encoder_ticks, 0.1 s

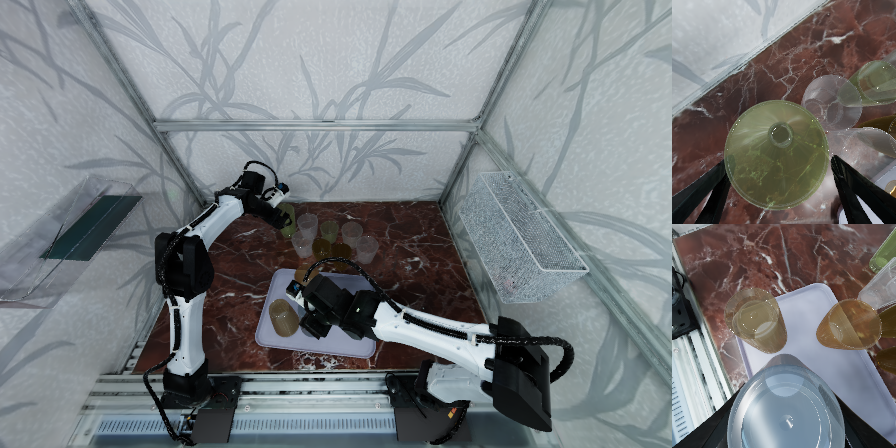R joints 61 79 53 -27 0 -1, 175 11 144, 29 53 -80, 88 -47 0, 69. L joints -11 130 117 -45 16 25, 544 153 129, 42 -36 -83, -65 -76 1, 95. Camera -48 -59 799, 64 0 -77, 0 -100 0
2747,2947,2651,1742,2051,2039,69,1926,3530,3374,1533,2226,2329,95

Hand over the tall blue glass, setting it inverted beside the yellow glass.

2749,2967,2611,1797,2054,2046,52,1922,3558,3406,1566,2222,2313,95
